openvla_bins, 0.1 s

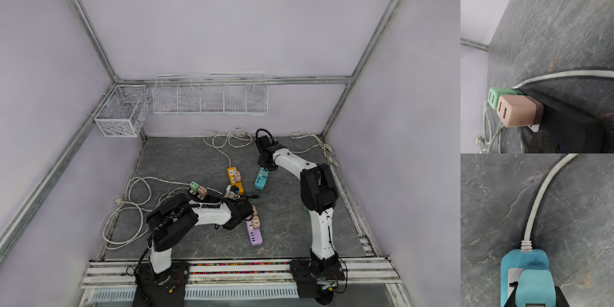R 206 59 1010, 18 22 96, 92 29 -24, 26. L -81 211 878, -45 -30 84, 58 62 53, 0. Camera 884, 0 -63 -77

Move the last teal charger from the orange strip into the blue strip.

129 119 124 133 128 128 0 128 128 128 128 128 128 0
